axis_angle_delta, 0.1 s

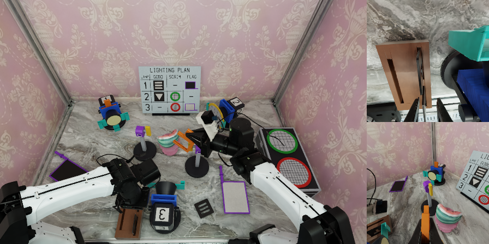R 313 -72 272, 47 86 -21, 86 -49 -10, 8. L 137 111 96, 2 -3 -100, -9 -100 3, 22. Camera -127 -39 879, 63 -1 -77, -1 -100 1

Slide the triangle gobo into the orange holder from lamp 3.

right position: 0.0 0.0 0.0; gripper: 0.0
left position: -3.0 0.4 1.0; rotation: -0.22 0.22 0.95 2.6; gripper: 2.2
